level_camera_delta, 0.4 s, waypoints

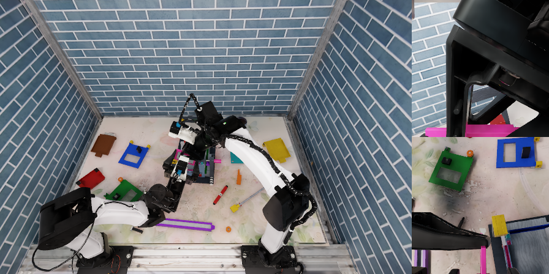R -90 606 416, -70 71 8, 20 9 98, 37. L -84 616 404, 26 -17 95, 94 25 -22, 81. Camera 875, -1 78 63, 100 2 0

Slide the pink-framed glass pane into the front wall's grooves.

R500500500500500500463 L500500500500500500459
